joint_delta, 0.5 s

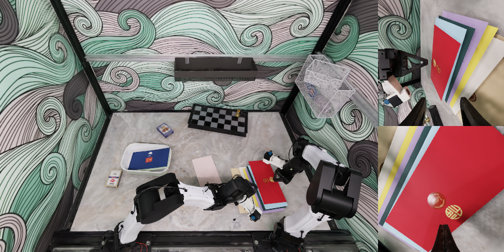R joints -21 96 60 -60 -14 -65, 252 -357 50, -1 27 -96, 68 -70 -21, 0. L joints -71 120 70 19 -4 88, 191 -223 74, 35 -79 -51, -20 47 -86, 47. Camera -128 53 884, 65 0 -76, -1 -100 0

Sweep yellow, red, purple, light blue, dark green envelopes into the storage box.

R475527522490524422500 L500507500500497492501
